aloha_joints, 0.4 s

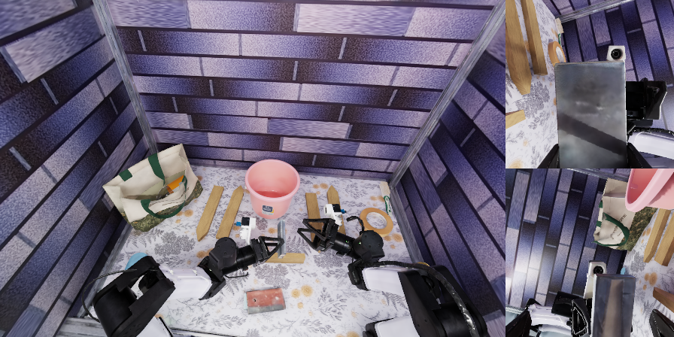R joints 9 84 19 76 -57 87, 285 -117 216, 40 91 10, 24 0 -97, 94. L joints -46 89 28 58 23 -74, 246 -34 180, 38 -92 -5, -22 -14 97, 51. Camera -115 51 885, 70 -1 -71, -1 -100 1
[-0.795, 1.550, 0.481, 1.016, 0.401, -1.297, 0.55, 0.158, 1.458, 0.330, 1.324, -1.002, 1.526, 1.00]

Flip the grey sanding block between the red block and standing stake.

[-0.841, 1.640, 0.519, 1.217, 0.314, -1.372, 0.35, 0.158, 1.458, 0.330, 1.324, -1.002, 1.526, 1.00]
